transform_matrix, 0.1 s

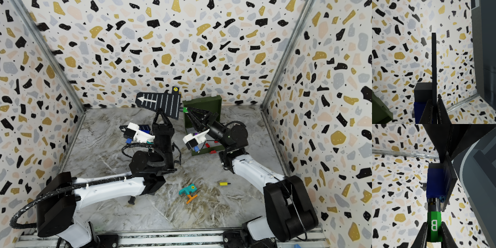R 353 -81 388, 50 79 35, -29 -23 93, 17. L 317 21 422, 94 10 32, -29 -23 93, 5. Camera -119 -55 884, 64 -2 -77, -3 -100 0
right matrix: -0.817 -0.295 0.496 0.353 0.564 -0.230 0.793 -0.081 -0.120 0.928 0.354 0.388; gripper: 0.017
left matrix: -0.167 -0.290 0.942 0.317 0.967 -0.233 0.100 0.021 0.190 0.928 0.320 0.422; gripper: 0.005

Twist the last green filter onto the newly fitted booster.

right matrix: -0.825 -0.299 0.479 0.350 0.550 -0.235 0.801 -0.071 -0.127 0.925 0.358 0.393; gripper: 0.002
left matrix: -0.152 -0.301 0.942 0.317 0.967 -0.243 0.079 0.016 0.206 0.922 0.328 0.421; gripper: 0.000
